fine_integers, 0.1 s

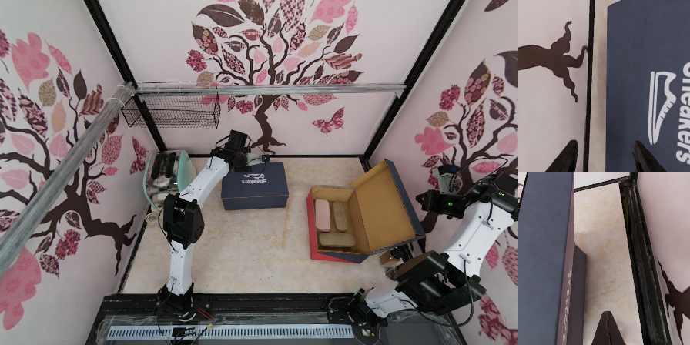R 302 -497 290, 66 12 -74, -3 -98 -19, 0. L 532 102 203, 62 -27 -73, -77 -7 -63, 46. Camera -102 31 887, 64 2 -77, 4 -100 0
30155,-49729,28997,-27780,1360,-10523,0,53212,10155,20278,-18779,19296,-9792,4644

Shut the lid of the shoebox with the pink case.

30173,-49836,28700,-27793,1362,-10356,0,53221,10151,20280,-18776,19293,-9798,4711
